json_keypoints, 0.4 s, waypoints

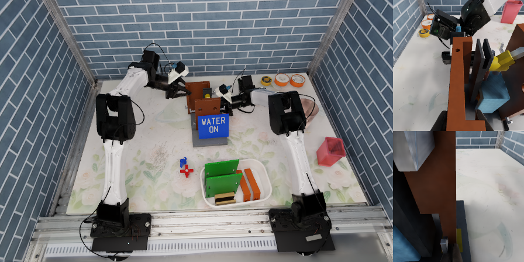R 503 -40 36, -4 96 -26, 100 3 -2, 0. L 498 66 162, 4 -90 -44, -100 -4 -1, 32. Camera -179 35 836, 57 0 -82, -3 -100 -2
{"right": {"points": [507.7, -155.3, 67.4, 493.5, -39.9, 35.8, 513.5, -39.3, 35.5]}, "left": {"points": [493.6, 174.3, 214.5, 472.4, 65.5, 161.8, 524.4, 67.5, 162.4]}}

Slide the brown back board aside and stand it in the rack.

{"right": {"points": [506.6, -134.5, 69.8, 492.3, -19.1, 38.6, 512.3, -18.4, 38.6]}, "left": {"points": [489.2, 190.5, 215.8, 467.5, 81.0, 165.1, 518.3, 82.6, 165.3]}}
